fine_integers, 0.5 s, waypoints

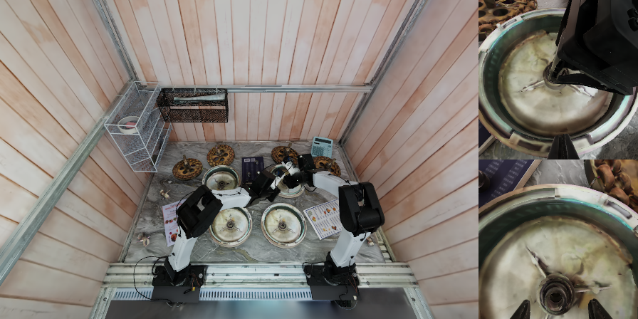R 427 -195 56, 48 28 -83, 50 -87 0, 45. L 365 -119 76, 52 -59 -62, -75 -66 0, 0. Camera -138 49 907, 64 1 -77, 0 -100 -2
42728,-19479,5605,-27708,-7416,-8406,4535,36526,-11921,7552,23125,-10459,11216,0

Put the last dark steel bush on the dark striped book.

42787,-19213,3693,-27676,-7450,-8411,4629,36727,-12134,6112,23115,-10423,11283,0
